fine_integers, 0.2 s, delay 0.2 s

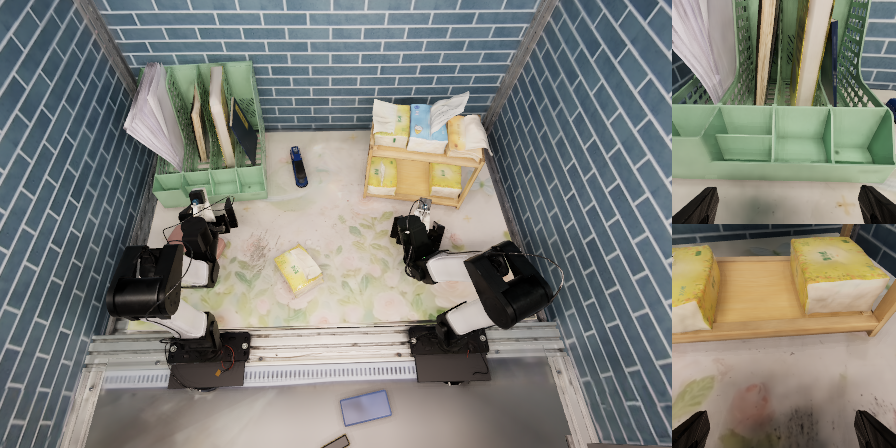R 325 -264 67, 84 -26 -48, -28 -96 4, 92. L 368 324 118, 97 10 -21, 11 -99 2, 93. Camera -197 8 966, 50 -3 -86, -4 -100 2
32485,-26412,6651,25378,-3298,14906,9193,36827,32377,11779,-23942,-1470,-19407,9280

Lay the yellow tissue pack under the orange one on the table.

35863,-30699,6221,24830,-4651,14951,9280,36828,32378,11790,-23938,-1471,-19412,9280
